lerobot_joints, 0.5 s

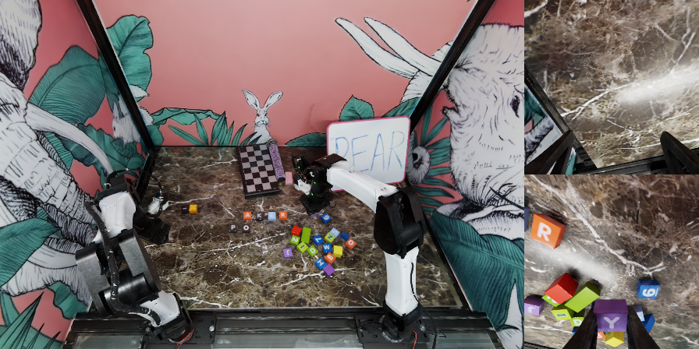R joints 28 120 100 -70 0 -3, 356 -112 77, 0 0 -100, 52 -86 0, 29. L joints 29 88 64 -62 3 47, 248 424 100, 8 -3 -100, -34 -94 0, 92. Camera -123 87 863, 64 -2 -77, -1 -100 2
{"right_j1.pos": 28.5, "right_j2.pos": 120.2, "right_j3.pos": 100.1, "right_j4.pos": -70.1, "right_j5.pos": 0.5, "right_j6.pos": -2.9, "right_grip.pos": 31, "left_j1.pos": 28.6, "left_j2.pos": 88.4, "left_j3.pos": 64.3, "left_j4.pos": -61.9, "left_j5.pos": 3.1, "left_j6.pos": 47.1, "left_grip.pos": 99}

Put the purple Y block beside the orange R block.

{"right_j1.pos": 32.6, "right_j2.pos": 134.2, "right_j3.pos": 112.1, "right_j4.pos": -69.5, "right_j5.pos": 0.5, "right_j6.pos": 32.5, "right_grip.pos": 19, "left_j1.pos": 28.6, "left_j2.pos": 88.4, "left_j3.pos": 64.3, "left_j4.pos": -61.9, "left_j5.pos": 3.1, "left_j6.pos": 47.1, "left_grip.pos": 100}
